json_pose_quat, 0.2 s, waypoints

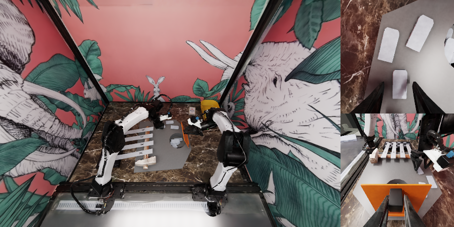R 317 -171 186, -10 89 -45, 99 12 0, 24. L 423 14 82, 12 -30 -94, -93 -37 0, 53. Camera -43 -67 796, 64 1 -77, 3 -100 1
{"right": {"position": [0.317, -0.171, 0.186], "rotation": [0.392, -0.567, -0.636, -0.348], "gripper": 0.024}, "left": {"position": [0.423, 0.014, 0.082], "rotation": [0.093, 0.817, -0.552, 0.138], "gripper": 0.053}}

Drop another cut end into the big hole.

{"right": {"rotation": [0.391, -0.567, -0.636, -0.348], "gripper": 0.010}, "left": {"position": [0.419, 0.018, 0.067], "rotation": [0.086, 0.818, -0.557, 0.117], "gripper": 0.054}}
